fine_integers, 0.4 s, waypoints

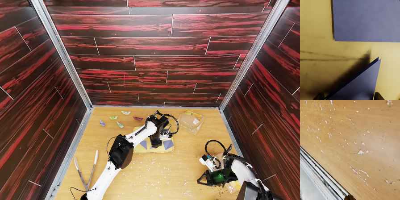R 139 -246 83, -5 72 -69, 11 -69 -72, 0. L 373 -7 20, 0 1 -100, -96 -28 0, 47. Camera -57 -1 888, 70 4 -71, 4 -100 -1
13908,-24600,8290,-23311,-1500,36,0,37300,-724,2032,-25121,18746,69,4724

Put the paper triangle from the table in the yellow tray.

13908,-24600,8290,-23292,-1485,50,0,37132,-584,1620,-25009,18823,213,3678
